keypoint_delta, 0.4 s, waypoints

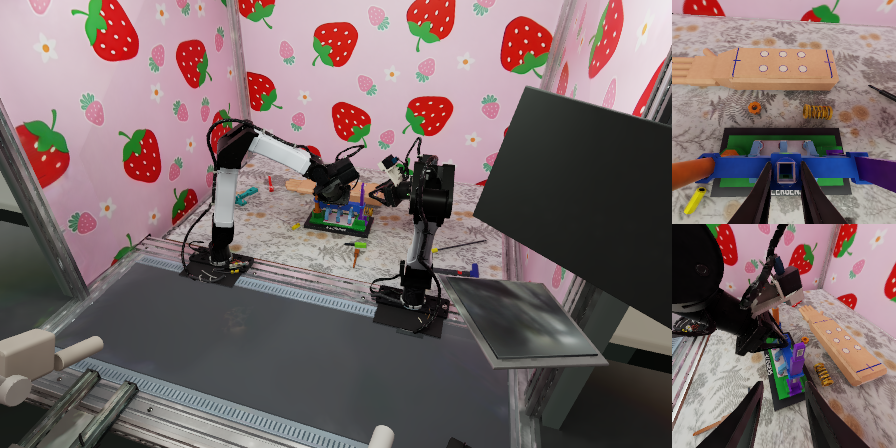R 131 690 1161, -80 34 50, 54 0 84, 44. L 13 757 1226, 22 70 68, 96 -4 -27, 28. Camera 872, 0 58 82, 100 0 0

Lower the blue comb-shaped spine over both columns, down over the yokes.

R500499499498501498503501505 L501517502469504506522501491
